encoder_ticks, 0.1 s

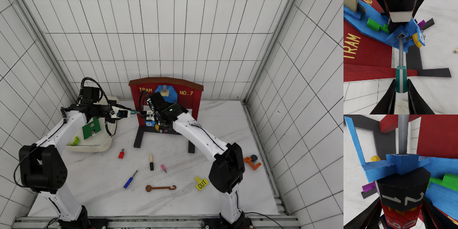R joints 40 112 110 -54 29 -53, 425 -51 228, 69 -6 -72, 72 -8 69, 70. L joints -5 103 88 -32 46 92, 449 145 226, 41 -76 -51, -71 8 -70, 22. Camera -120 -62 880, 64 0 -76, 0 -100 0
2508,3319,3303,1431,2377,1443,70,1988,3216,3053,1682,2567,3090,22

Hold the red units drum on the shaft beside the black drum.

2508,3319,3303,1431,2377,1443,28,1977,3212,3042,1698,2572,3080,0
